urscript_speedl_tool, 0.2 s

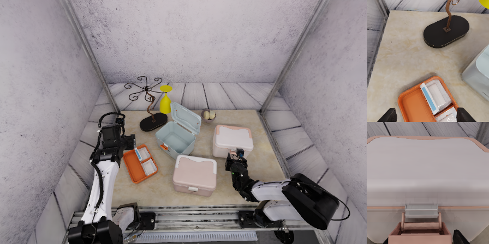R 295 789 423, 15 27 95, 99 -2 -15, 57. L -280 655 446, -6 65 75, 100 0 8, 59. Camera 900, 1 76 65, 100 -1 0

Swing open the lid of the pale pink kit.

speedl(in_tool([-0.022, 0.028, -0.055, -0.06, -0.28, -0.20]), a=5) # right
rq_move(93) # right
speedl(in_tool([0.000, 0.000, 0.000, 0.00, 0.00, 0.00]), a=5) # left
rq_move(88) # left
